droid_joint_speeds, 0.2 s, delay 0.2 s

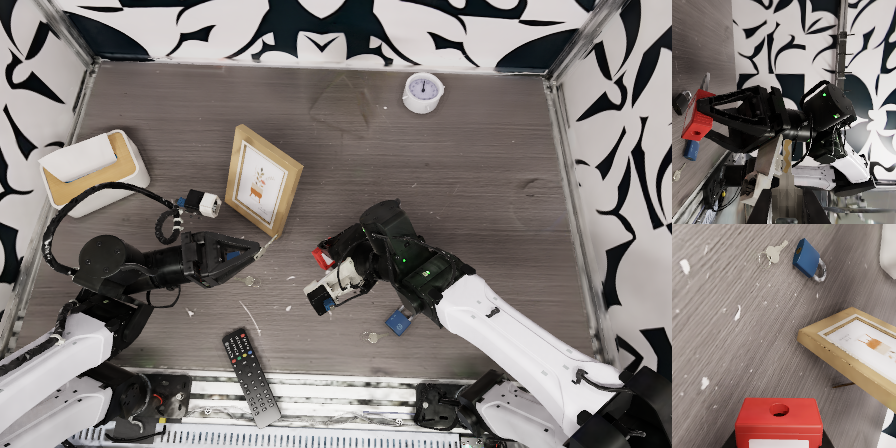R joints 37 80 44 -14 -21 -91, 248 -40 108, 26 65 -71, 59 47 65, 38. L joints -19 67 15 53 56 -89, 222 78 204, 24 -97 -1, 0 -1 100, 20. Camera 66 -47 777, 34 0 -94, 3 -100 1

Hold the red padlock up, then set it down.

[-0.11, 0.02, -0.36, 1.00, -0.18, 0.01, 1.00, -0.04, 0.06, 0.03, 0.03, -0.03, 0.00, 0.92]
